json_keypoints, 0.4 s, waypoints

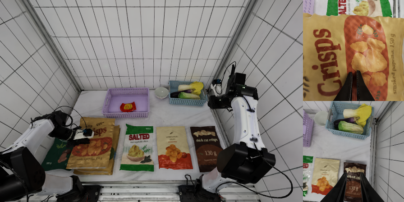R 384 -400 258, 50 4 -86, 7 -100 0, 32. L 232 300 116, 6 -49 -87, -100 -4 -4, 6. Camera -54 -65 801, 65 0 -76, 0 -100 0
{"right": {"points": [323.5, -405.2, 361.0, 382.1, -374.4, 257.6, 386.0, -426.5, 257.5]}, "left": {"points": [224.9, 358.9, 220.1, 218.6, 299.6, 115.2, 244.9, 300.7, 116.3]}}

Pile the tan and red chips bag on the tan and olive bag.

{"right": {"points": [323.4, -405.9, 361.2, 381.7, -375.2, 257.6, 385.7, -426.8, 257.5]}, "left": {"points": [223.8, 354.6, 195.9, 212.7, 292.7, 93.0, 236.5, 293.3, 92.8]}}
